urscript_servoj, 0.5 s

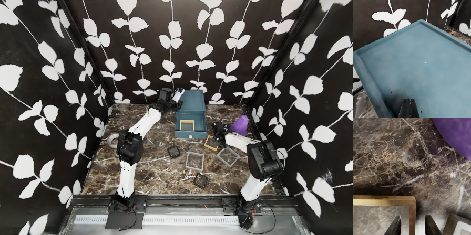R joints 16 102 59 -27 17 38, 373 -249 27, 38 -20 -90, -44 -90 2, 30. L joints -22 122 111 -18 16 10, 551 20 236, 65 -59 -47, -67 -74 1, 0. Camera -113 52 907, 62 -1 -78, 0 -100 1
servoj([0.2840, 1.7885, 1.0243, -0.4707, 0.3046, 0.6700]) # right
rq_move(175) # right
servoj([-0.3825, 2.1316, 1.9398, -0.3124, 0.2846, 0.1714]) # left
rq_move(255) # left

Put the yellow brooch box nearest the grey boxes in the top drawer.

servoj([0.2761, 1.8689, 1.0100, -0.4339, 0.2730, 0.6652]) # right
rq_move(186) # right
servoj([-0.3813, 2.1501, 1.9275, -0.3591, 0.2747, 0.1709]) # left
